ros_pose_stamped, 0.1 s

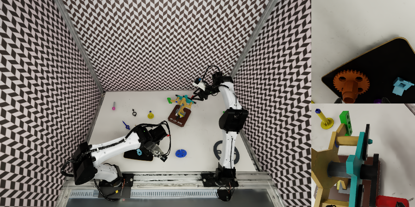R 500 -211 198, 21 72 -66, 91 -39 -15, 56. L 156 93 118, 19 -8 -98, -72 67 -19, 38. Camera -120 56 881, 63 1 -78, 0 -100 -2
right_pose: {position: {x: 0.5000, y: -0.2111, z: 0.1983}, orientation: {x: -0.778, y: -0.475, z: -0.302, w: 0.279}}
right_gripper: {position: 0.0562}
left_pose: {position: {x: 0.1560, y: 0.0933, z: 0.1176}, orientation: {x: -0.399, y: 0.911, z: -0.076, w: 0.069}}
left_gripper: {position: 0.0375}

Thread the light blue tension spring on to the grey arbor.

right_pose: {position: {x: 0.5009, y: -0.2142, z: 0.1996}, orientation: {x: -0.780, y: -0.472, z: -0.304, w: 0.275}}
right_gripper: {position: 0.0563}
left_pose: {position: {x: 0.1380, y: 0.1329, z: 0.1062}, orientation: {x: -0.329, y: 0.938, z: -0.015, w: 0.109}}
left_gripper: {position: 0.0382}
